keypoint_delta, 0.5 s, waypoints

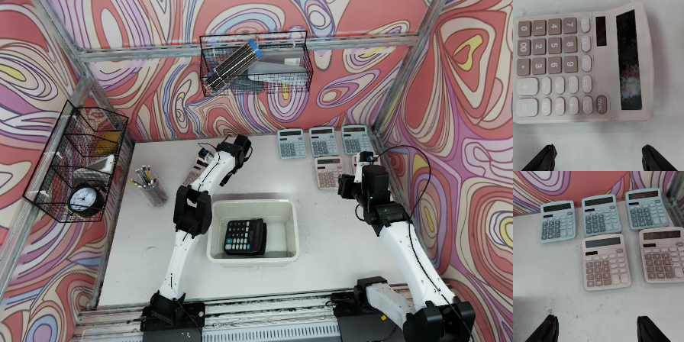R 286 764 482, -4 58 81, 99 11 -3, 55. L -177 932 619, -46 84 29, 46 -5 88, 63. Camera 997, -2 83 56, 100 2 0

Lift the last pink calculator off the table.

R500500500496500500504500500 L499511496490503492490493482
